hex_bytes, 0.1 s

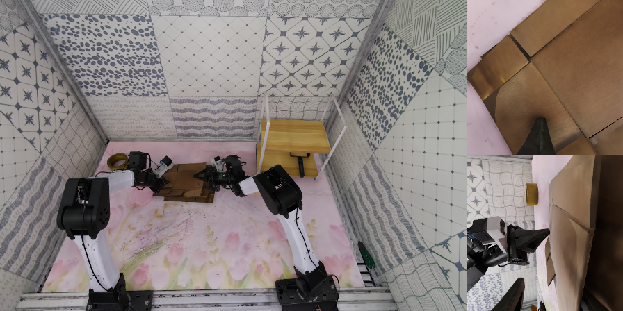R -133 824 561, -96 25 13, 25 97 0, 46. L -280 860 571, 39 80 46, 75 2 -66, 0. Camera 888, 2 76 65, 100 -2 0

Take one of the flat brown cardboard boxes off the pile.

8007F980180080080092A8137FE7DF7FD7F97FDFFF
